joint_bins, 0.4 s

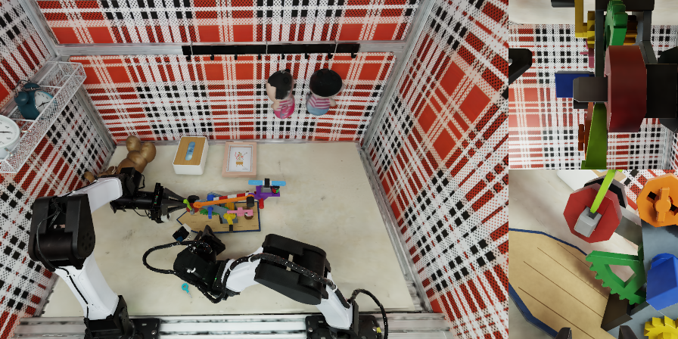R joints 74 119 59 25 58 -6, 268 93 91, 94 18 -30, 32 -76 56, 29. L joints 4 107 67 -53 78 -87, 332 159 160, 4 -98 -22, 100 4 0, 12. Camera -133 -64 879, 64 0 -77, -1 -100 -1

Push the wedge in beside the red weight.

128 128 128 128 128 128 78 128 130 126 133 128 126 0
